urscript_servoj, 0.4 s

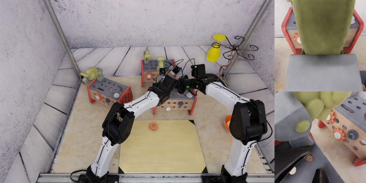R joints 14 112 90 -21 -33 -26, 496 -97 181, 49 66 -57, 80 -60 0, 0. L joints -42 126 105 -19 -35 -25, 502 -24 178, 87 -1 -50, -2 -100 0, 50. Camera -125 94 848, 65 2 -76, 1 -100 -2
servoj([0.2465, 1.9624, 1.5664, -0.3582, -0.5675, -0.4488]) # right
rq_move(255) # right
servoj([-0.7321, 2.1975, 1.8383, -0.3291, -0.6122, -0.4326]) # left
rq_move(120) # left

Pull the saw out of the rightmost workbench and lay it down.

servoj([0.2465, 1.9624, 1.5663, -0.3582, -0.5664, -0.4488]) # right
rq_move(253) # right
servoj([-0.7328, 2.1950, 1.8253, -0.3164, -0.6127, -0.4303]) # left
rq_move(121) # left
